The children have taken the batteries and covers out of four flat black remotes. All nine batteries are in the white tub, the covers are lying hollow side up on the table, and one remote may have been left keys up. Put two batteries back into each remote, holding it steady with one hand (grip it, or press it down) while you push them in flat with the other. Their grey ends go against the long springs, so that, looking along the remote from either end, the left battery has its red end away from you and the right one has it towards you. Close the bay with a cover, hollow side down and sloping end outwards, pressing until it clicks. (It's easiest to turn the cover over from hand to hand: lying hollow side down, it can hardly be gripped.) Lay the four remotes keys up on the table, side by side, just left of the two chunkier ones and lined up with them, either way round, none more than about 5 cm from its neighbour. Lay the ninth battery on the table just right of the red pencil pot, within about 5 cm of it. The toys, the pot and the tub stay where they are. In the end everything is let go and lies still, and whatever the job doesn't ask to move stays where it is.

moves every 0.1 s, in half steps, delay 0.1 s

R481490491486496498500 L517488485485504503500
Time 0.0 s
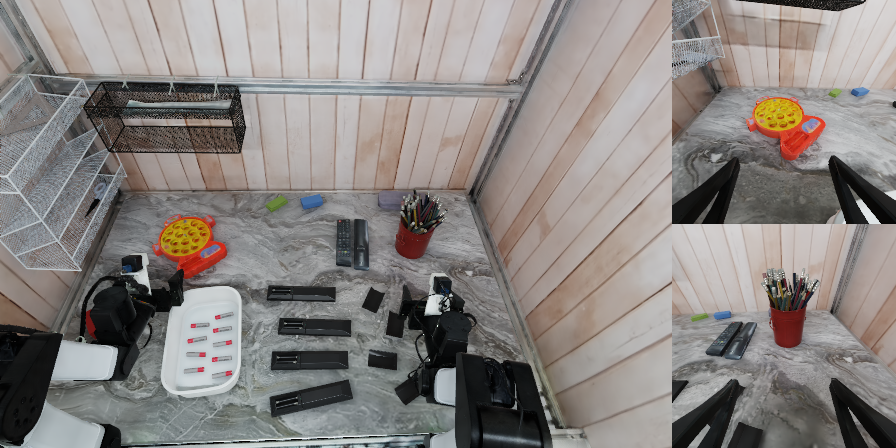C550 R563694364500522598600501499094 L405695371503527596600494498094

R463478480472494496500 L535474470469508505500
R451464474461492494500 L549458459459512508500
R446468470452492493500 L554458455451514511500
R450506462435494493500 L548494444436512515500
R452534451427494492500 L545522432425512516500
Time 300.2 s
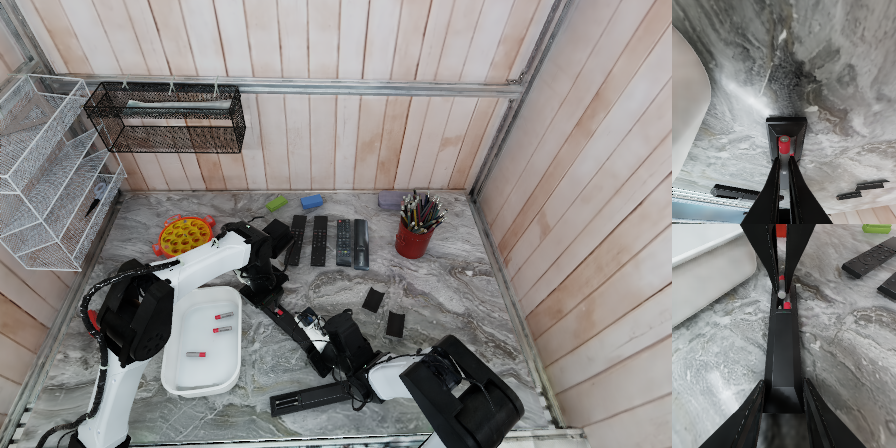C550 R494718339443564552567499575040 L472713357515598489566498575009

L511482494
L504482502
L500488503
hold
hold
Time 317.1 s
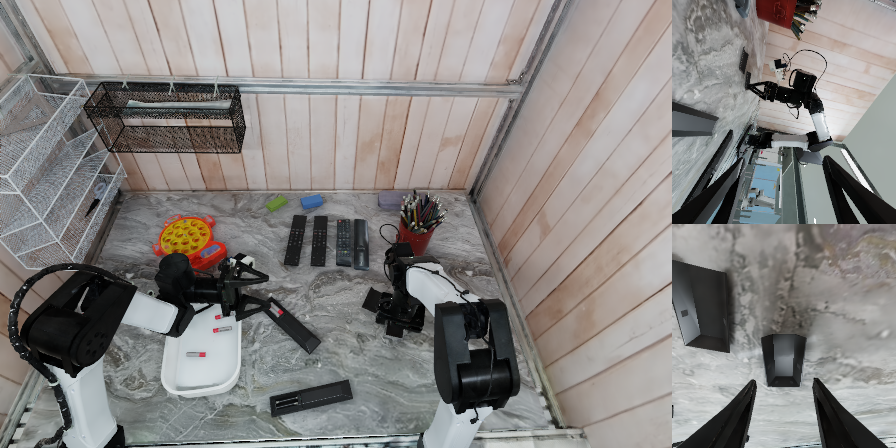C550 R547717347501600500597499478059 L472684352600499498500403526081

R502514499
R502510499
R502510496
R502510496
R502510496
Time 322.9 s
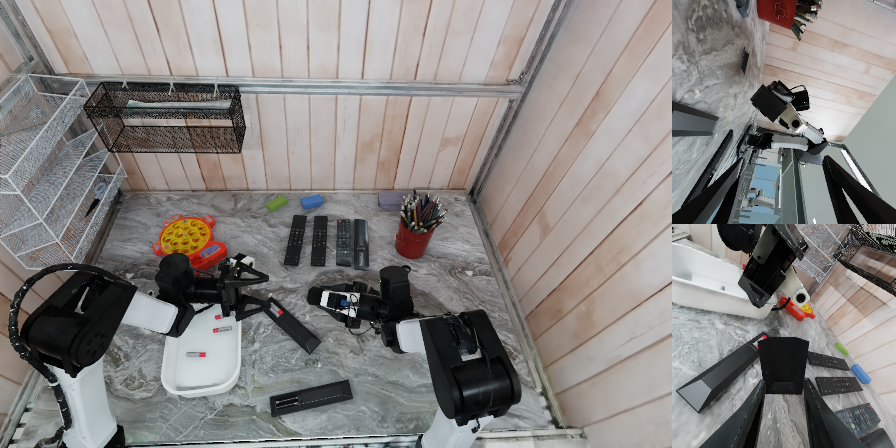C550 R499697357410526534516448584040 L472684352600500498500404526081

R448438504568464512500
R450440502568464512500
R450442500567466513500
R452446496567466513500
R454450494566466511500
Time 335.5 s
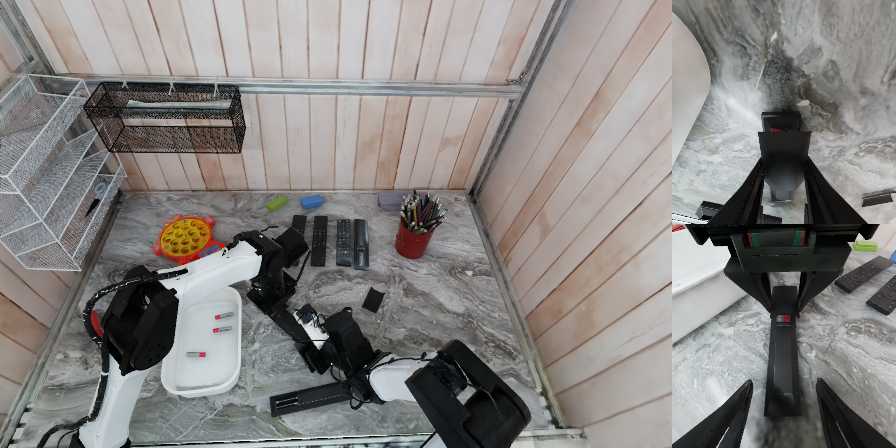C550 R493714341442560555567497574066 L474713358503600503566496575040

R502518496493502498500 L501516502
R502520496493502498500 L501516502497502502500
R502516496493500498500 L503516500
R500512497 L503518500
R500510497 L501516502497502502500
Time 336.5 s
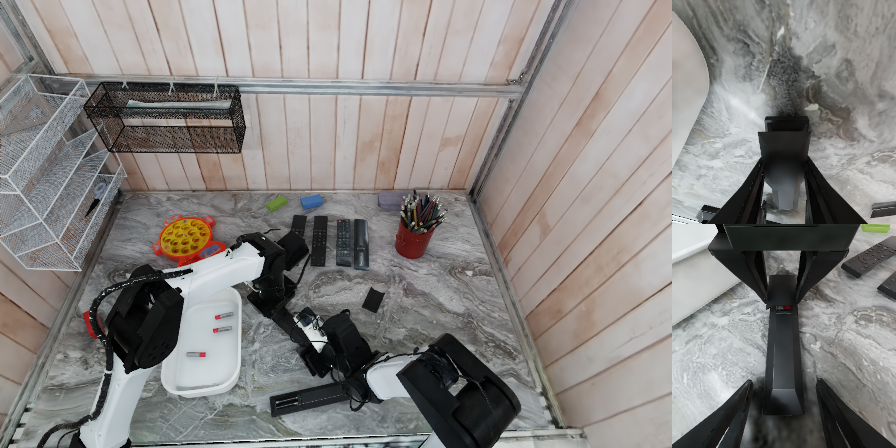C550 R494718340444564553567498574066 L473716357500600500566500575040

L502506503
L504500505
L504496502
hold
hold
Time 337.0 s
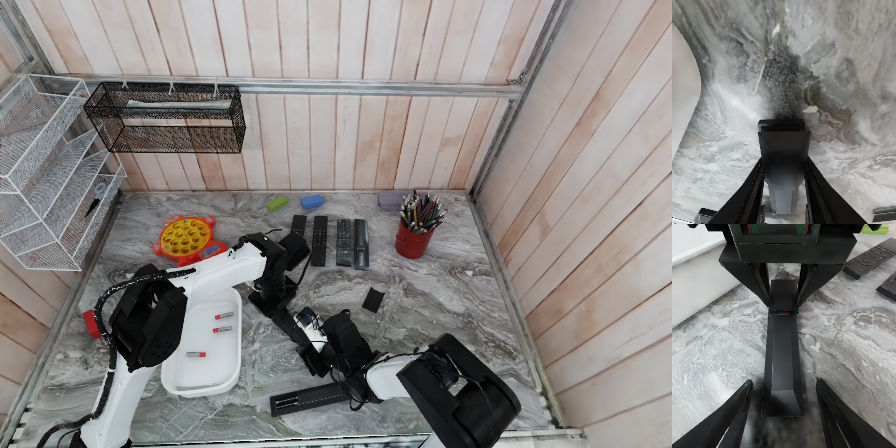C550 R493718340444564553567498574066 L474717357500600500567500574040

hold
L500500500499500498520
L500500500499500498520
L500500500499500498514
hold
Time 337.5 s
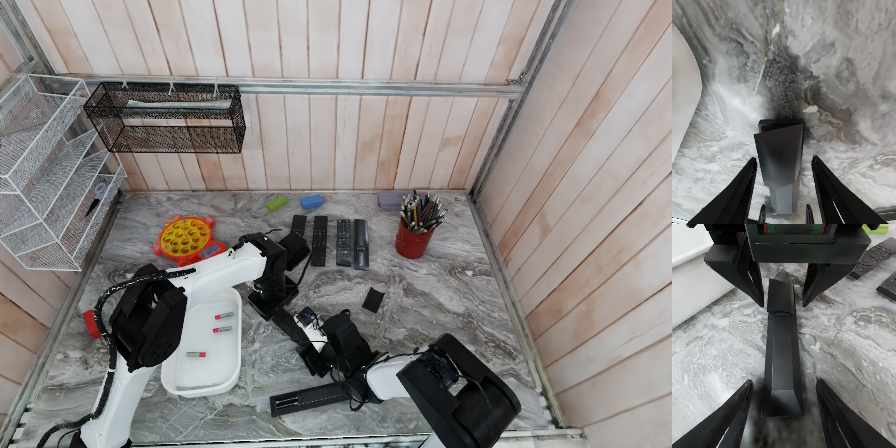C550 R493718340444564553568498574066 L473717357500600500567500574058

hold
hold
L506474501505500494500
L508452504510500490500
L509436506513500488500
L510426507517498485500
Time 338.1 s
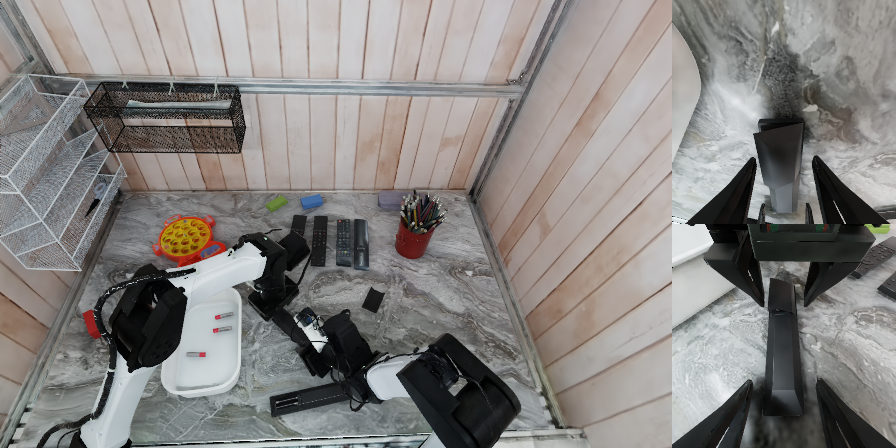C550 R493718340444564552567499574066 L474716357501600500567499574059

L509428508515498487500
L505442506512498489500
L495468506506498495500
L489480508503498498500
L486484511502498499500
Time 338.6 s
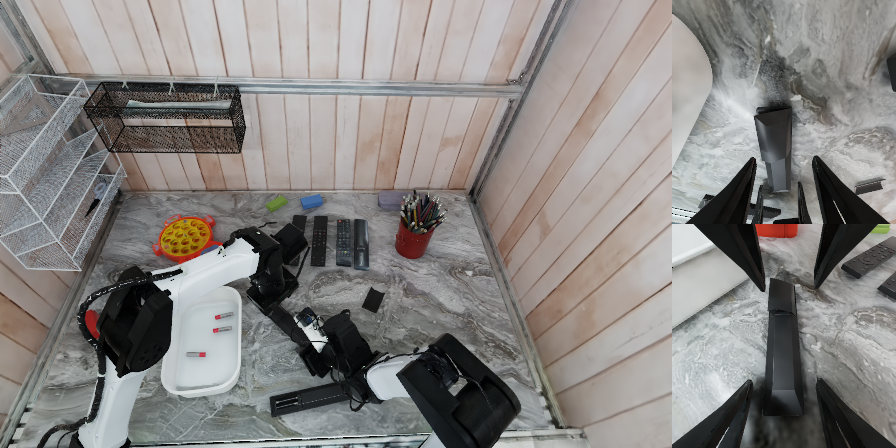C550 R493718340444564552567499574066 L475709358505600505567493574059

L487484509
R500500500499500498462 L488490511502498499460
R500500500499500498462 L492496509500500500460
R500500500499500498480 L495500506500500500467
R501500502499502498488 L495506506498498501488
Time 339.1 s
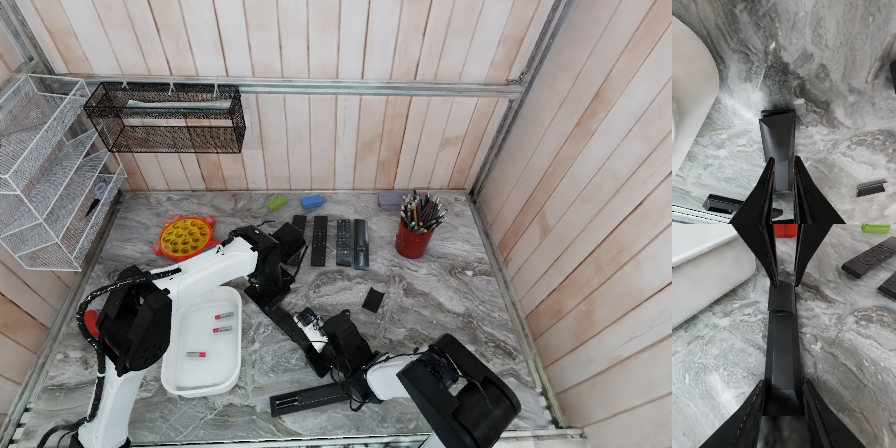C550 R493718340444564552567499574040 L473709358504600504567495574018

R501500502499502498488 L495508506498498501494
R501500502499502498488 L495506506
L495502506
L495498506
L495498506
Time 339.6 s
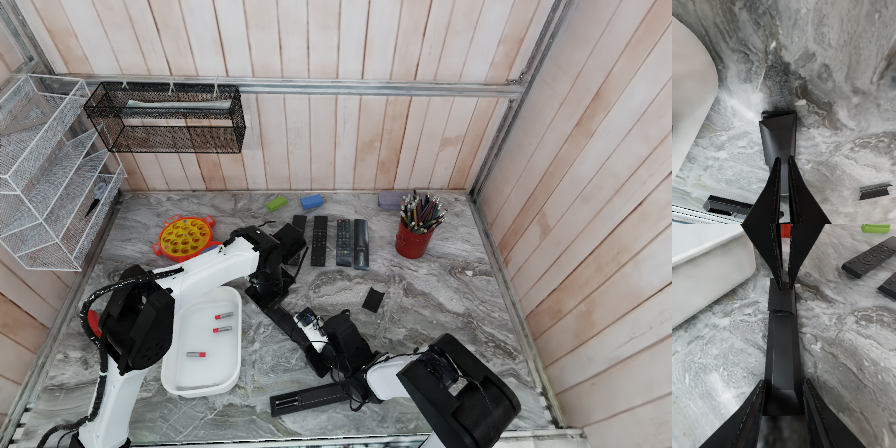C550 R493718340444564552567499574040 L473710358503600503568496574008

L496498505
L498498504
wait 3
L499502506
L499506508500500500500
L498518507497500502500
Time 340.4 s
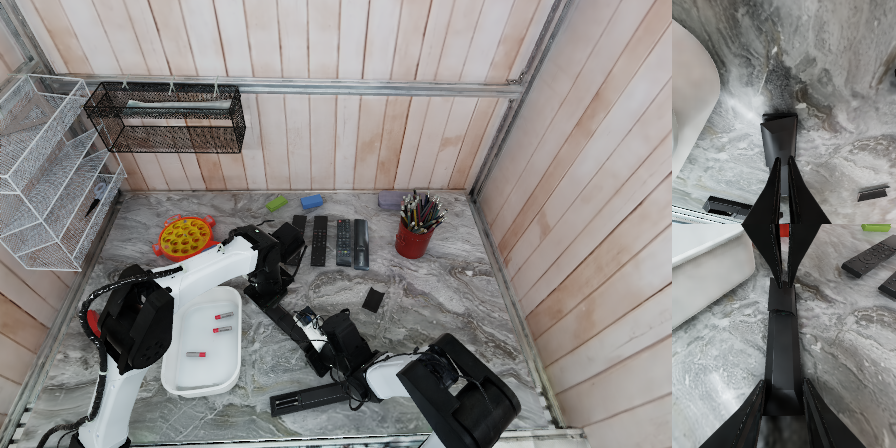C550 R493718340444564552568499574040 L472710359503600503567496574008

L497528502495500504500
L494540495490500507500
L492546489489502508500
L488550484489502508500
L485554479488500511500
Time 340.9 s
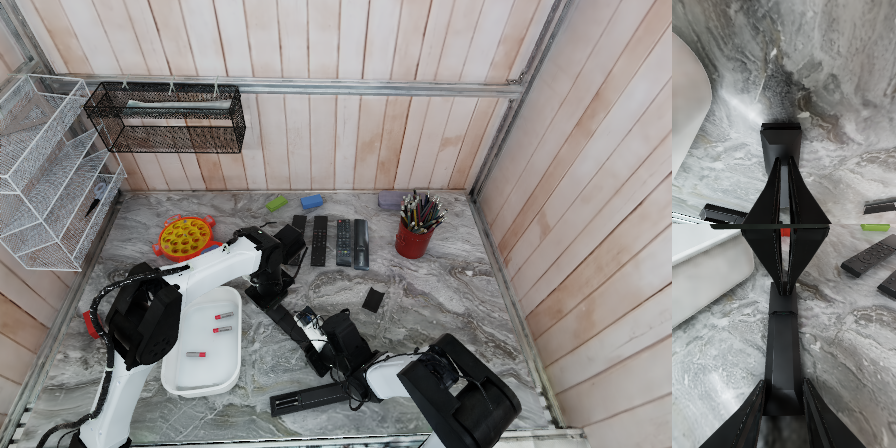C550 R493718340444564552568499574040 L472714360501600500567499574008

L481566474485500513500
L476576471483500515500
L475576469483500515500
L472582466482500516500
L470588463480500517500
L469592461479500518500
L466598458479500518500
L465602456477500519500
L464606454475500521500
L464604454475500521500
L464604454475500521500
L464604454475500521500
L465604456477500519500
L465604456477500519500
L465604456477500519500
L464604454475500521500
L464604454475500521500
L464604454475500521500
L472576466483500515500
L479548475489500508500
L487522482494500505500
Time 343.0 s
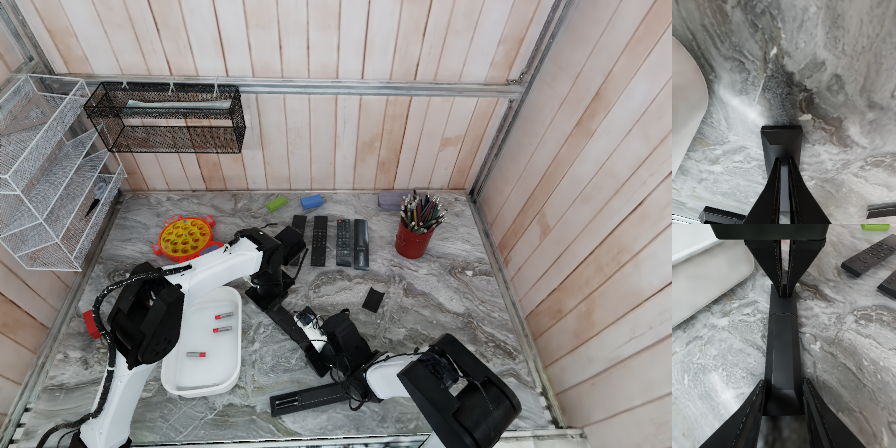C550 R493718340444564552568499574040 L472715360501600500567499574008

L493500490498500501500
L499474498505500496500
L506448508510500493500
L505440506510500493500
L505432506510500493500
L504424505519498486500
L502420503527498480500
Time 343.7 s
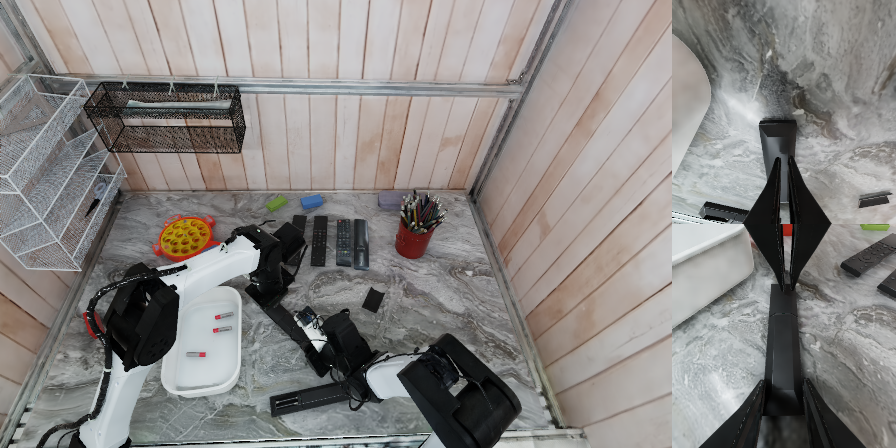C550 R493718340444564552568499573040 L473712361503600503567496574008

R512476489 L502428503535498474500
R525450477 L507438510542496469500
R523450478 L513456518537496473500
R517448485 L517460523540496470500
R513464488 L520456527544494465500
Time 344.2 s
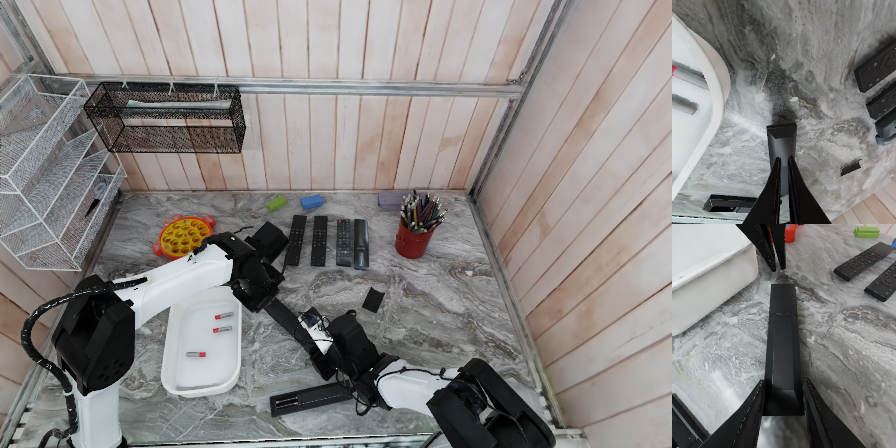C550 R497710336444564553568499573040 L471703358517597519565475572008

R513474488 L518450524549494462500
R508472494 L521436529555494457500
R510462503499502513490 L526430535558494455500
R512450509496508525490 L527428537560494453500
R509442518493514538490 L528426539560492453540
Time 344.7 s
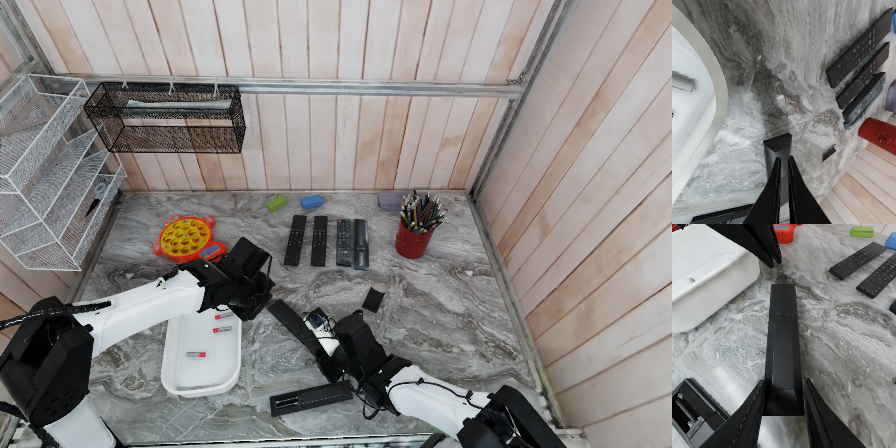C550 R500707334446566552570501572040 L470700357531587538558451565008

R500442520490516547490 L528422539562492452540
R492450523485514551490 L528414539562492452540
R486450528485514553490 L529410536563494451535
R477440537488512558490 L532404536564494448526
R470436544491512562490 L530402535564494448509
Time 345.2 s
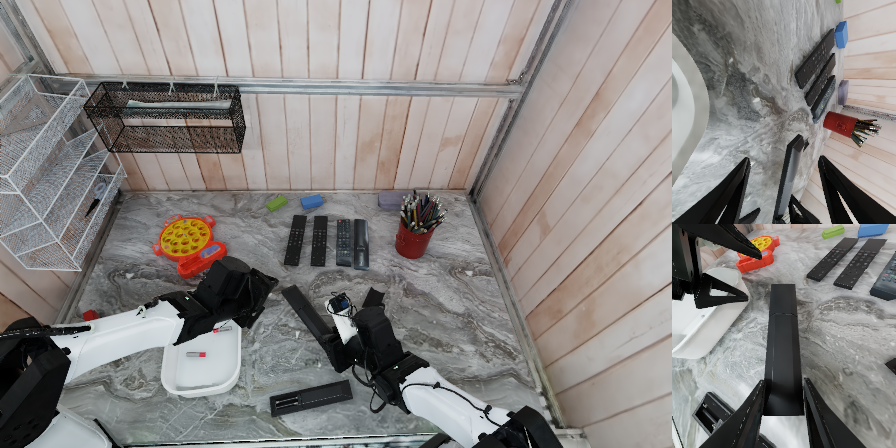C550 R504702338440559554578528557040 L471697359547565560542424550080

R467440547491510562490 L534400537565494447500
R464438549491510562490 L536398536567496446500
R461434551492508560490 L539406536567496446500
R460430554493508562490 L540422530564498445500
R460426557496506562490 L535428524564498445500
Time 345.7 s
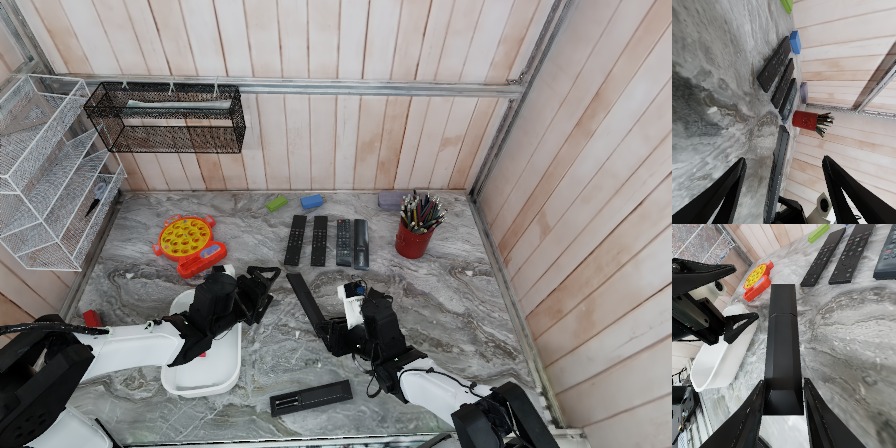C550 R502701343432550553573555541040 L474693364556539574525408530080

R459420560497506564490 L530424517566498444500
R459414562499504563490 L522412509556498451500
R459410562499504563490 L513402501545498460500
R462410563499502563490 L506398495535498467500
R464414559499502563490 L504414492528498474500
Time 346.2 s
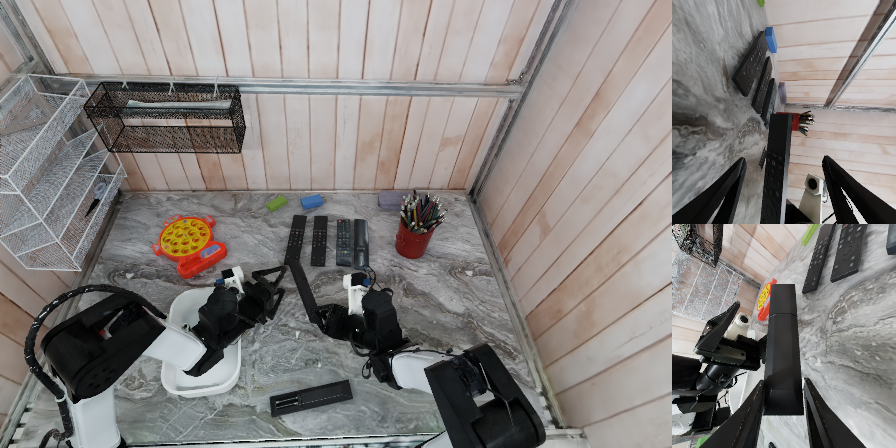C550 R497698351424536554553582520040 L478693368559512580508401509080

R467418557498500561490 L503434490520500480500
R468418554497498560490 L503444490518500484500
R469416553500498557490 L501450492517500485500
R473418547504496552490 L501454494515500487500
R478424538506496545490 L500462497512500489500
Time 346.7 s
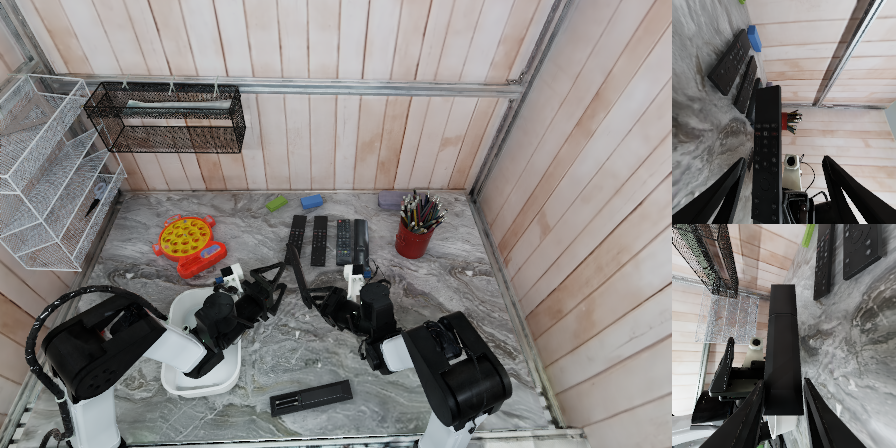C550 R493695358419523554529596504040 L479689367560505580503400504080

R485432526512494533490 L499472498507500492500
R488436524513494528490 L499482498505500496500
R486440525515494527490 L500488500
R486444528512494526490
R487448527510494527490
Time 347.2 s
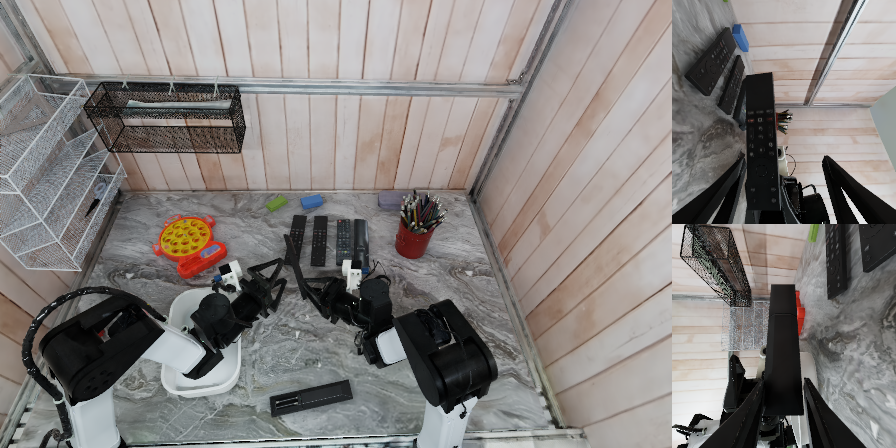C550 R490691363416512553511599495040 L479684367560499580499400500080

R489448523512496526490
R491450519517496520490
R494452512519496513490
R496452511524496509490
R496454511525496507490
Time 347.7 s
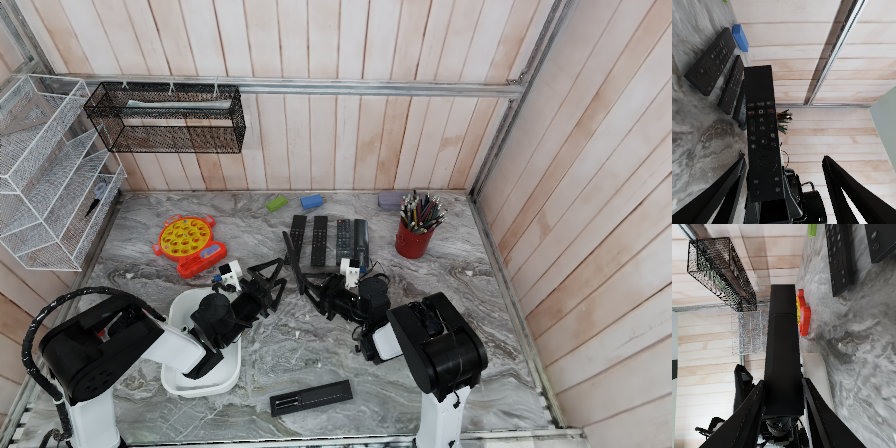C550 R489691364415509553504599489040 L479684367560499580499400500080

R496454511525496507490
R497460510522498506490 L500504500
R498472504518498504490 L500504500
R500484500513500501490 L500504500
R500492500508500501490
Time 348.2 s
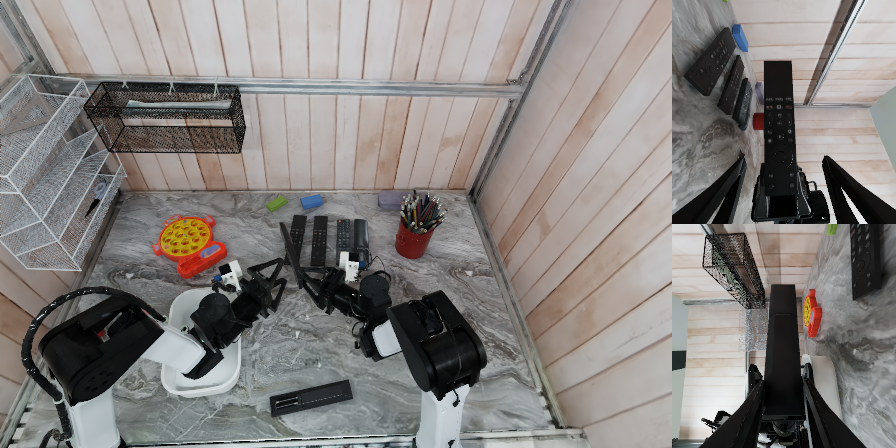C550 R489686366414502552500600497040 L479684367560499580499400500080

R501494502
hold
hold
hold
hold
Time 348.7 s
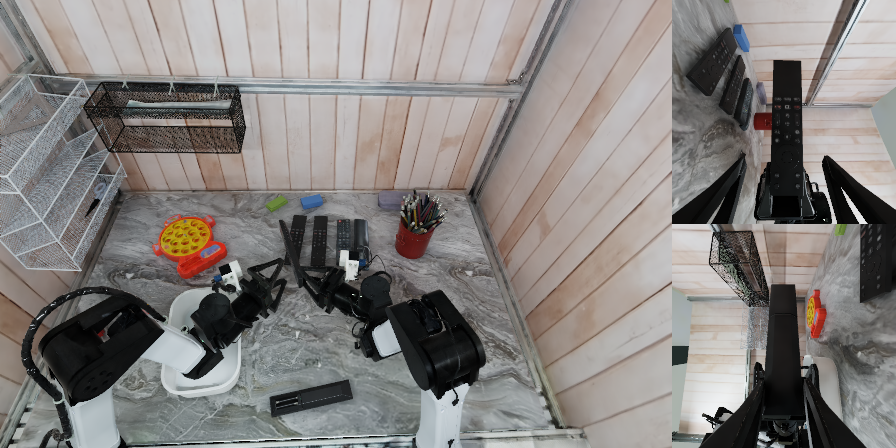C550 R489685366414499551500600501040 L479685367560500580499400500080

hold
L508496514
L515494524
L518490531
L516496528
L513512525
L513520521
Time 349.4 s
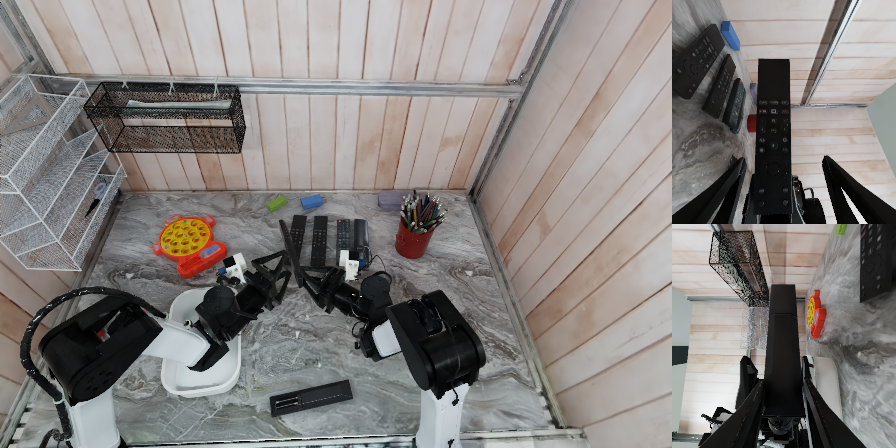C550 R489685366414499551500600501040 L481680370559497580497400498080

L514524522
L515528521495500504500
L513530518495500504500
L510528517495500504500
L509526518495500504500
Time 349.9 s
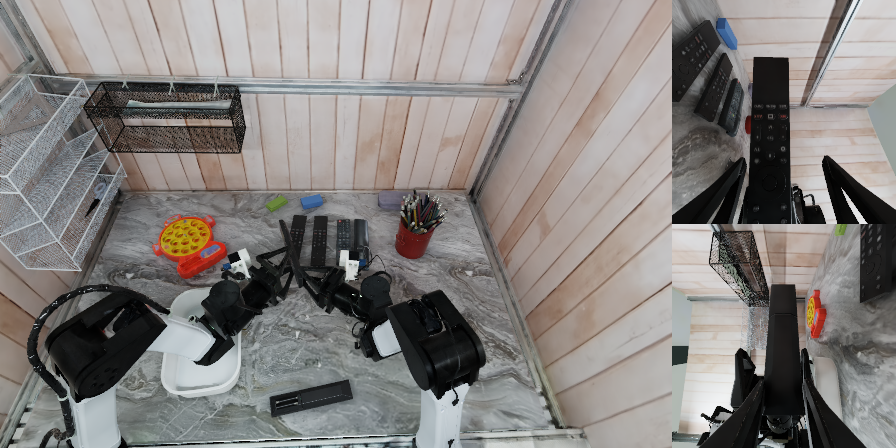C550 R489685366414499552500600501040 L483680373559497580498400498080

L506524515
L506524511
L504528509495500504460
L503528508495500504460
R500504500 L503522508497500502465
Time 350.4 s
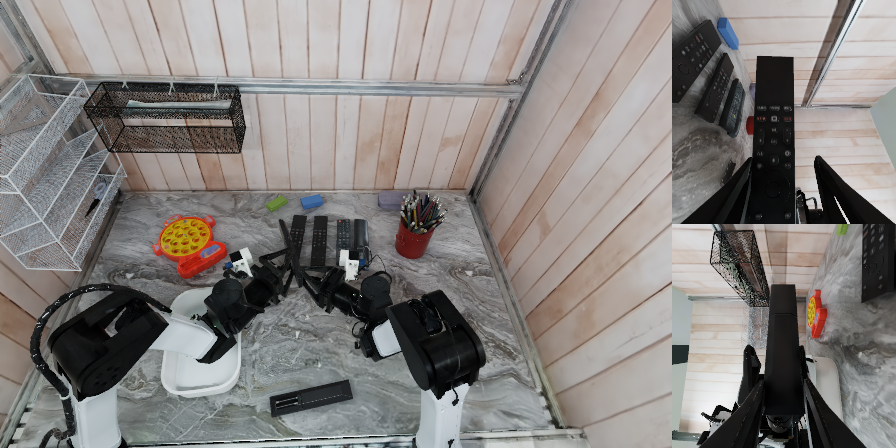C550 R489684366414499551499600502040 L484682374559499580499400499053

R502510499 L503508508499502498485
R500510497 L503506508500502497487
R500508497 L502504506500502497488
R498506497 L500502503502500499488
R500504497
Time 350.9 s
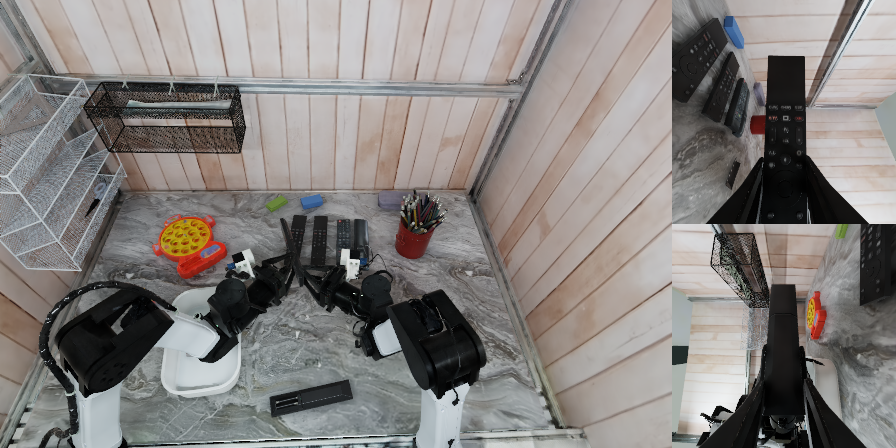C550 R489684366415500552500600501040 L485684374560500580499400500040

R500502497 L497498502
R500502497
hold
hold
L498496501
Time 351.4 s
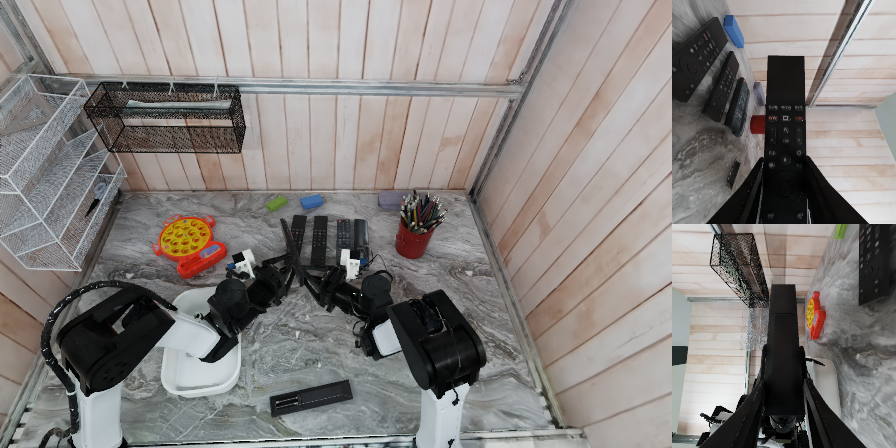C550 R489685366415500552500600501040 L485684374560500580499400500040

L497496502
L497498502
L497496502
L497496502
L497496502
L497496502
L498496501
L498496501
L498496501
L498496501
L498496501
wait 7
R500500500499500498536
R500500500499500498536
R500500500502500499524
L507498492
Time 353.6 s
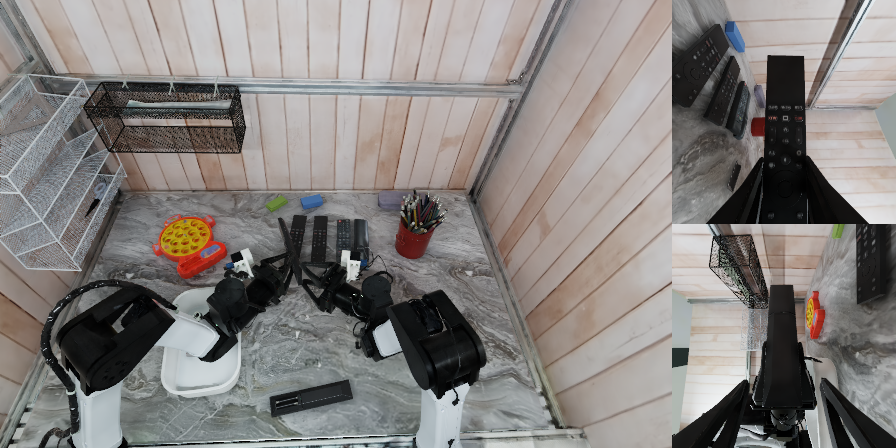C550 R490685366415500552500600500074 L484684375558500581500400500040

L510498490
L510498490
R506500495 L504498485
R514500492 L496498481
R527500485 L485498469
R535492480 L476500461
R540484480507500500500 L474492457
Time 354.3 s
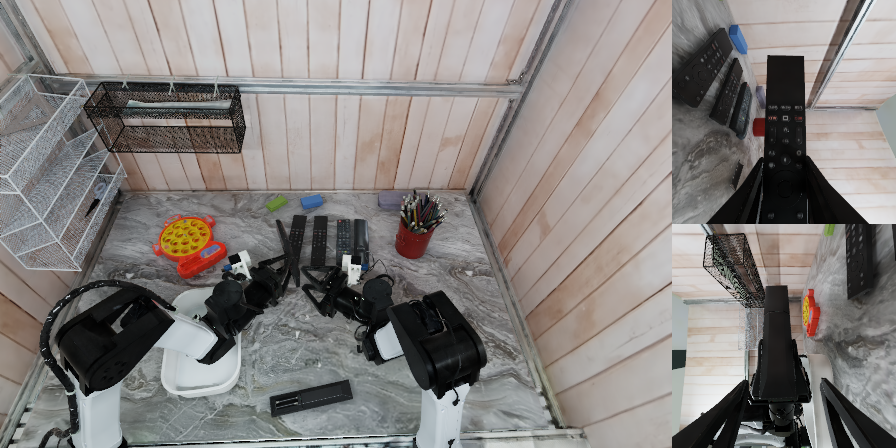C550 R492688363415503552501600496074 L481686373558501581501400501040

R537476480510498500500 L478486459
R535482467514492492500 L477488472502500509490
R536494451514486482500 L475494483501496522490
R531508440514478472500 L479506508497494537490
R523522436512472466500 L480526527494492549490
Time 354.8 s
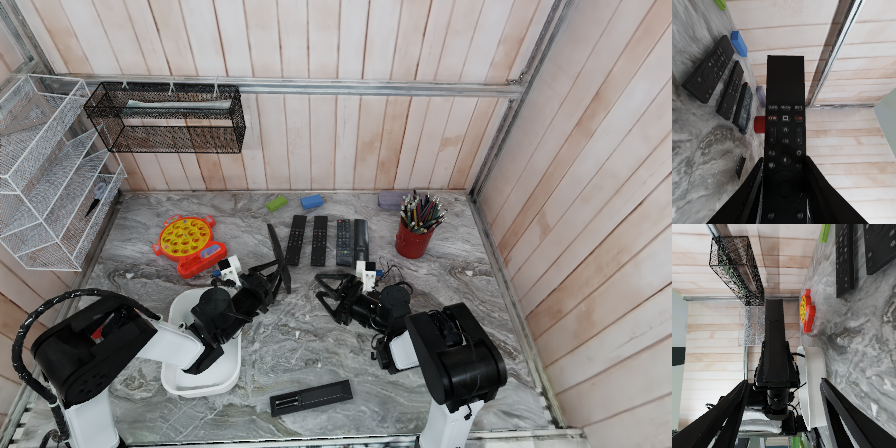C550 R499686358414505551505600499074 L478682369558500581504400498040

R515536432509468461500 L482546543488492558490
R513552426503468460500 L479550555489490563490
R513558423500466460500 L477546557487492564490
R516562421500464460500 L479544553487494564490
R517562418499464461485 L477546549486496565490
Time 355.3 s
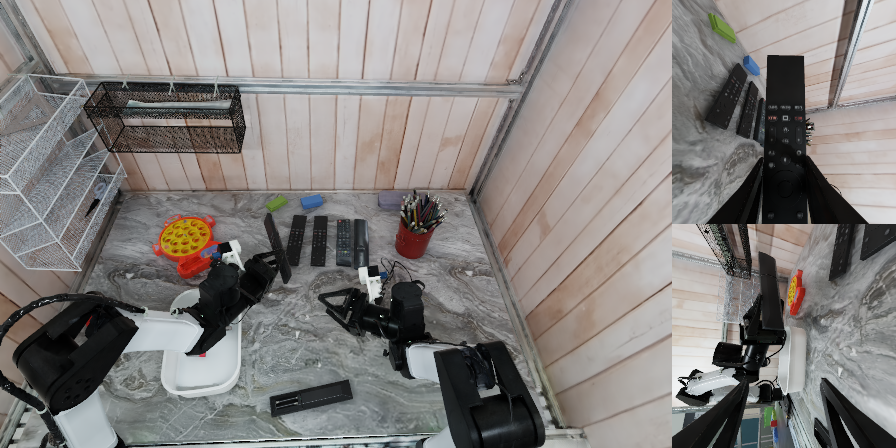C550 R503689347410520537526596510074 L476684378552518583533406499040

R516554421500462463485 L476550548484496566490
R510536443543456464491 L473558547481498566490
R507522462584448463500 L473566547478500568490
R502512476618442465500 L470578547474502569490
R501500487637438466500 L469586543472502570490
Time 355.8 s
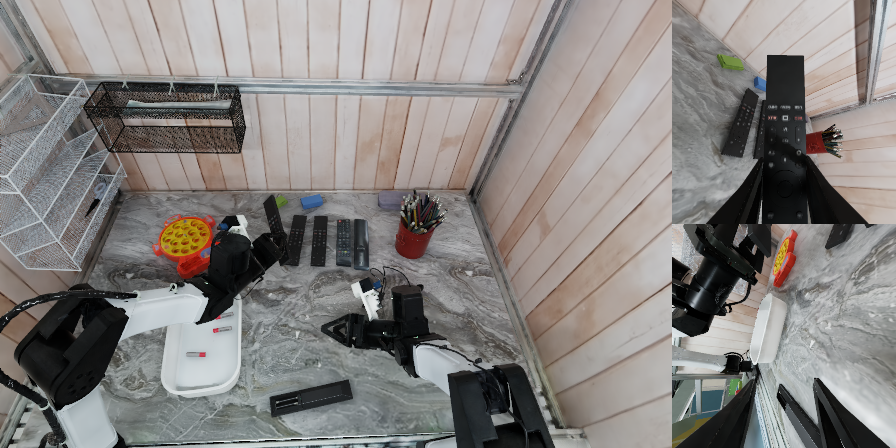C550 R505697337410537524544581538060 L475683390543533584561421500040

R500494493647436466500 L467584539471504569490
R499492496649434467500 L466582538471506569490
R506504471611436468500 L463578537470506567490
R512514446569440469500 L462576536470508567490
R517524425536446468500 L459578532467508567490
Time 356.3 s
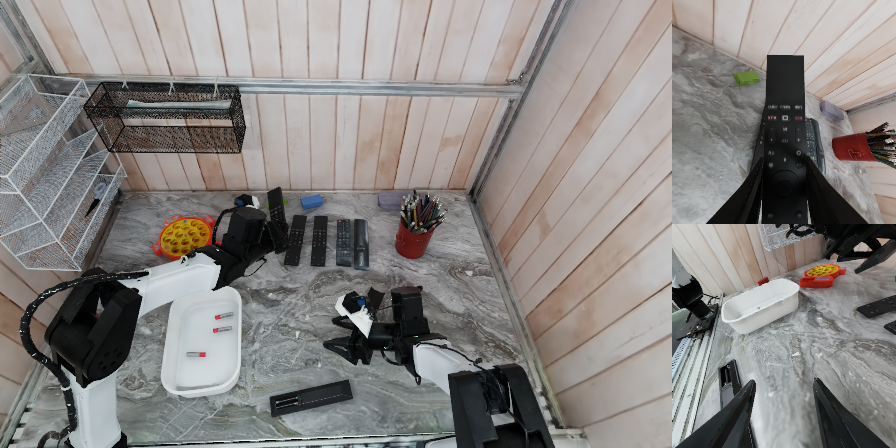C550 R506699335411540521529516594060 L473688401531552579584446503040

R521532410517448470500 L459580528465510568490
R524542401506450468500 L458586524463512567490
R526542404499452468500 L456588515462512563490
R520532423495464476500 L457582499465508550490
R519526431492468479500 L458586486468506544490
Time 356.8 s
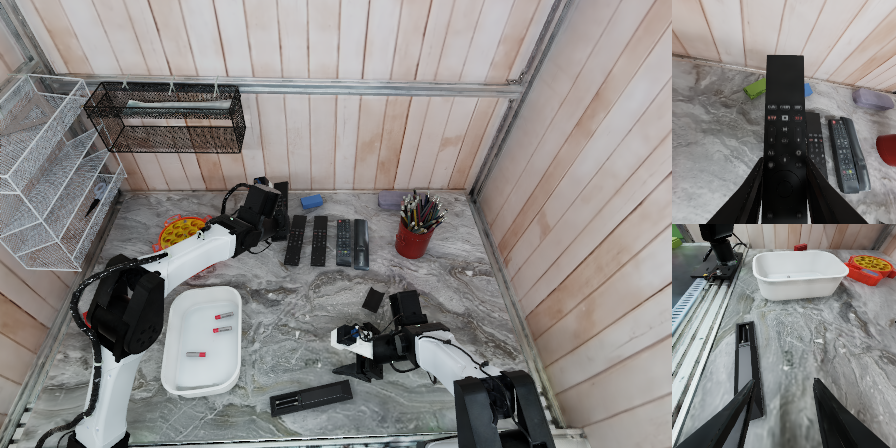C550 R509703323416554503501496600060 L472693412519567572597474499040

R517526435491472482500 L461586481470504540490
R513522441490474483500 L468580487473504535490
R514520445487478485500 L471574487477502529490
R510514453486482488500 L471564484479500525490
R508510464487488492500 L471556484483498520490
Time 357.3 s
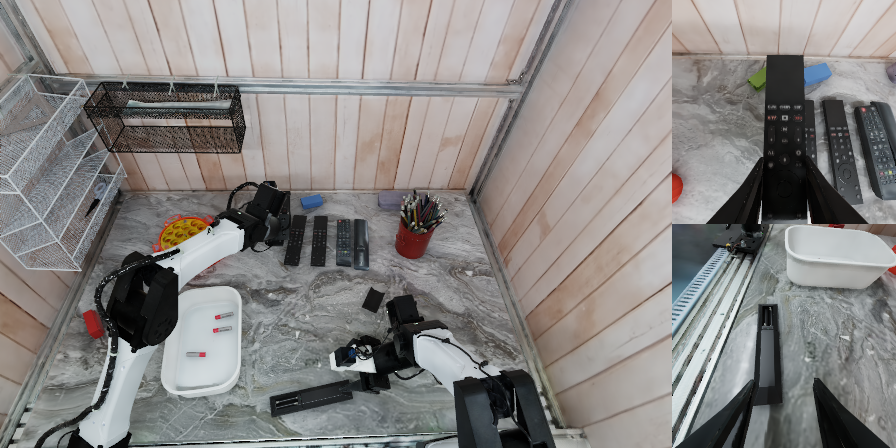C550 R512707315423563493485493599060 L470701413511575565599489495040

R504504472486492495500 L474552485485496516490
R503502478485496496500 L475552483485496513490
R502502479483498497500 L475558483487496512490
R502500479483498497500 L477562485487496512490
R500500480483498497500 L477560485487494512490
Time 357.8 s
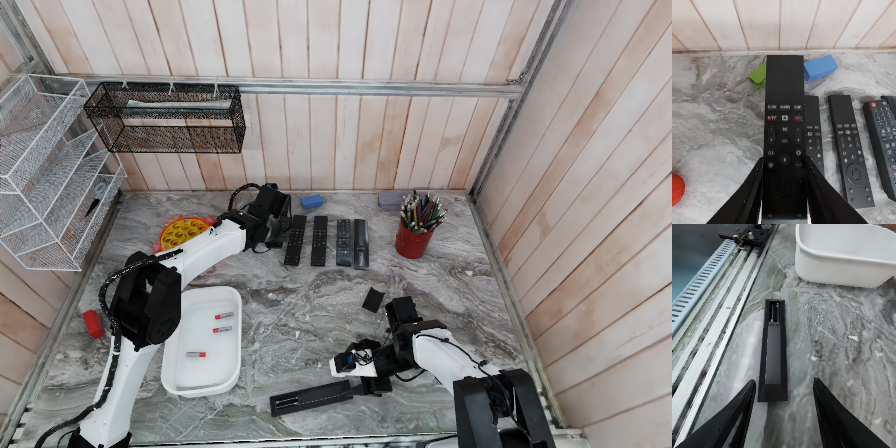C550 R512708313424565490481493598060 L470703413510576564600492494040

R501500482484500499500 L475558483486494511490
R501500484487500499500 L475556483486494511490
R502500489492500499500 L475550483487494509490
R501498494 L475550483487494509490
L475550483487494509490
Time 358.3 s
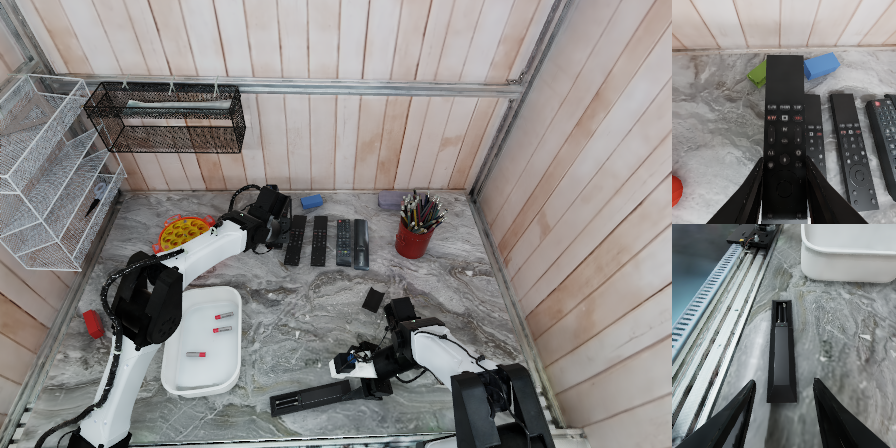C550 R512708311425565485480499598060 L469705413509577564600493494040

L479546485487494509490
L482536489490496507490
L486520491494496505490
L491504492
L498496497
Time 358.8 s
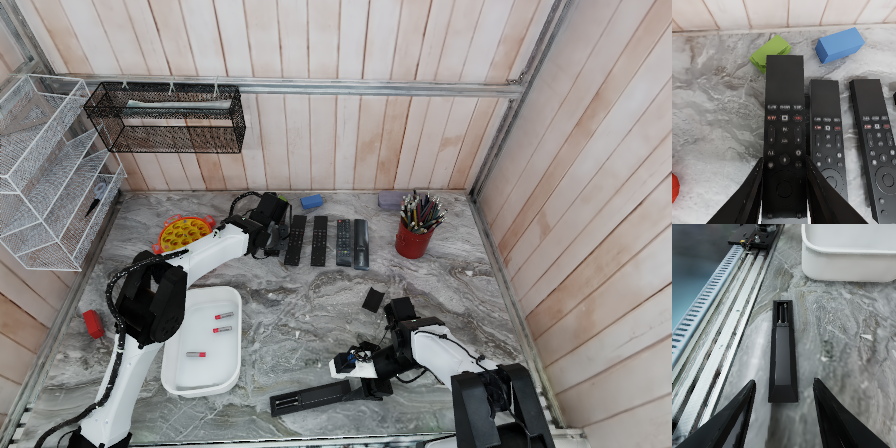C550 R512708311425565485480500598060 L467712411504580560600497496040

L500494497
L502492499
L503492500
L503490500
L503492500
L503492500
L503490500
L503492500
L503492500
L503492500
L503492500
L503492500
L503492500
L503492500
L503492500
R500516500 L499506498496500501490
R502530499501498502500 L496518498494500502490
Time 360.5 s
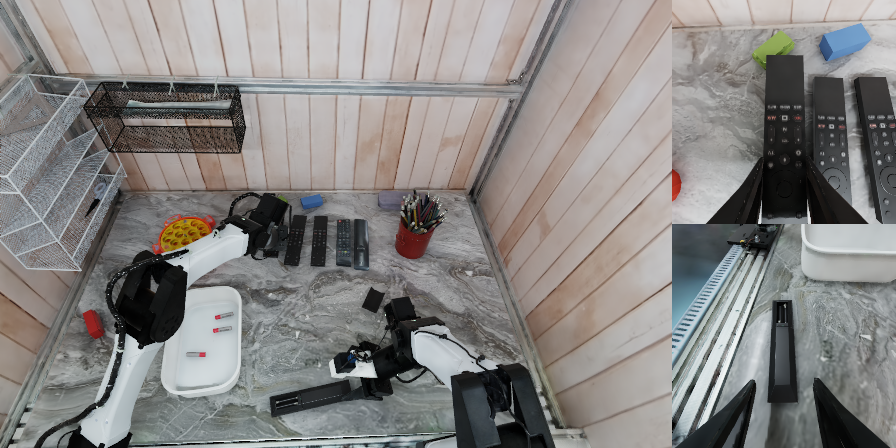C550 R512708311425565485480499598060 L466712411504581559600497497040

R502540496 L496524498492498503490
R503534490 L498522501494498502490
R502528489 L498526501494498502490
R501524492 L500528503
R502528489 L500534503494500502490
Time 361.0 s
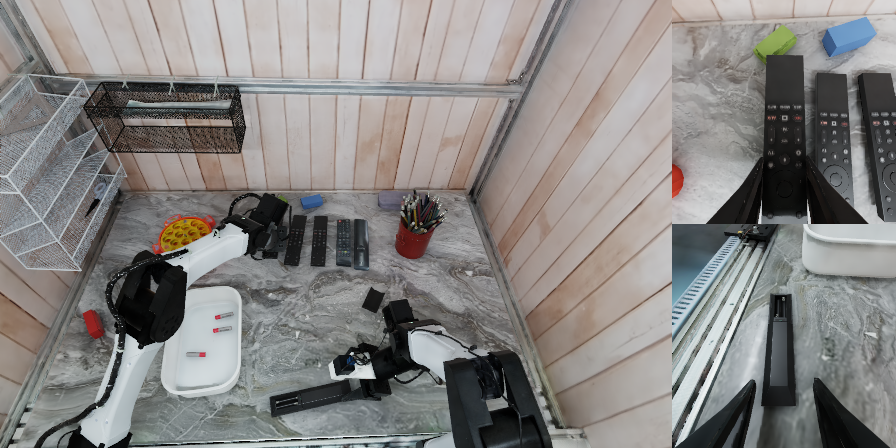C550 R512713312425565486479497598060 L466712410503582558600498498040

R503530488 L500536503494500502490
R502524489 L500538503494500502490
R502522489 L498540501492500503490
R502522489 L498544501492500503490
R503520488 L498544501492500503490
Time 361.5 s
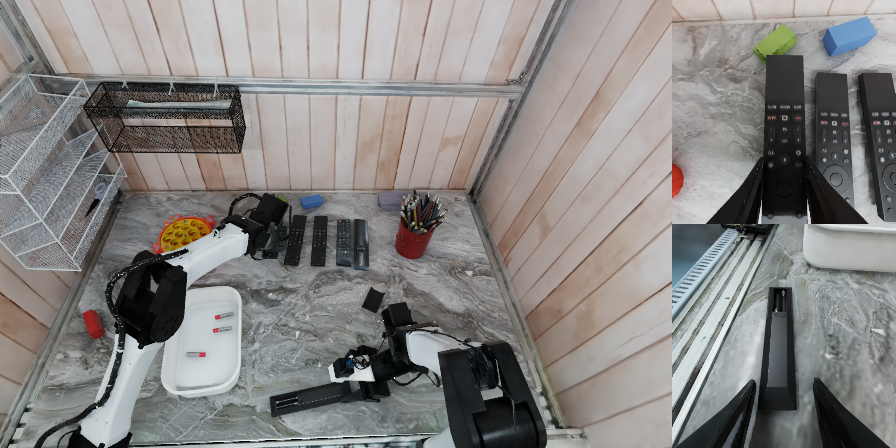C550 R512716312425565486478497598060 L466712410503582557600498498040

R502516486 L500542503492500503490
R502510486 L500540503492500503490
R502510486 L500538503495500504490
R504508485493500500500 L500536503495500504490
R503508483493500500500 L500538503495500504490
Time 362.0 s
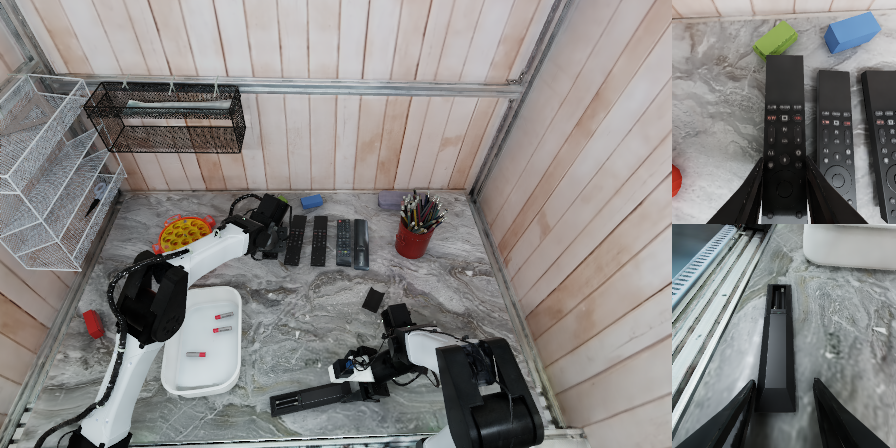C550 R512717312425565486478497598060 L466714409502582557600499498040

R502506486493500500500 L500532503
R502504489 L498520501
R501500494 L498504501
R499500496
hold
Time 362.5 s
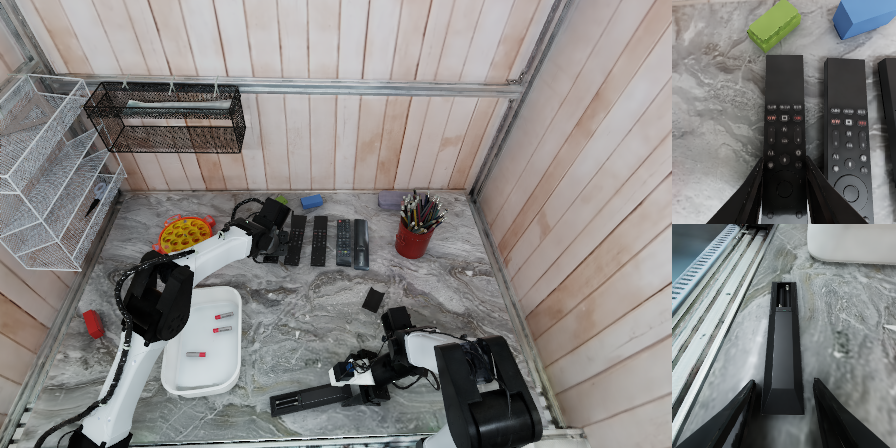C550 R512719311425565484478499598060 L466718409501584555600500498040

hold
R500498497498500501468 L498498501500500500514
R502500499500500500468 L498498501500500500514
R502500499500500500482 L498498501500500500511
R500500500500500500488
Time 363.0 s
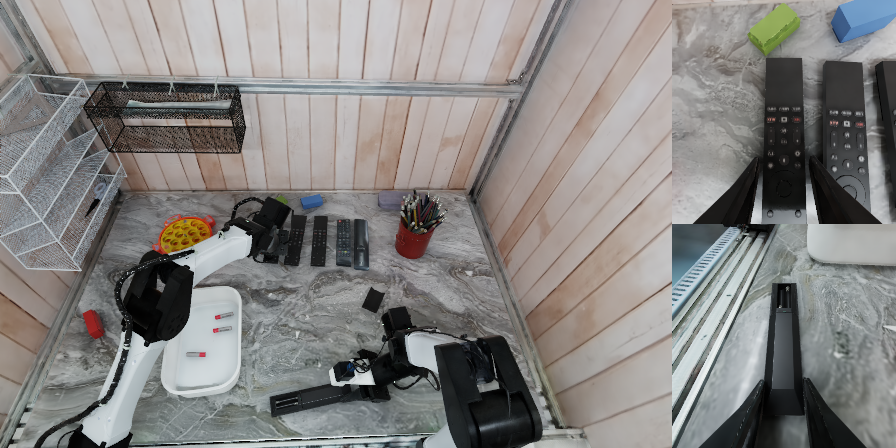C550 R512718310425564484478499598040 L466717410502583555600500498052

R500500500500500500488 L499504498
R500500500500500500488 L499504498
R500478500 L498476484
R500456500 L497448470
R500444503 L497432462
R497436510 L498418457
R498428511503512498490 L498420464
